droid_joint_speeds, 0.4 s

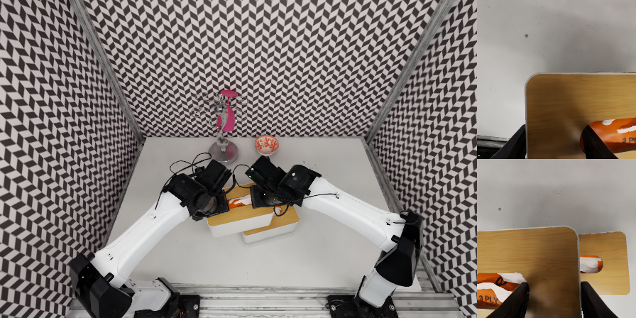R joints 53 99 97 -63 13 41, 278 3 213, 42 19 -89, 19 -97 -12, 54. L joints -37 76 75 -70 -10 -51, 245 159 206, 36 -7 -93, 24 -96 16, 55. Camera -118 69 890, 63 1 -77, 0 -100 -1

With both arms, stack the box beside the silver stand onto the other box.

[-0.30, -0.30, -0.32, 0.07, -0.17, -0.28, 0.48, -0.30, 0.36, 0.29, 0.00, -0.10, -0.30, 0.47]
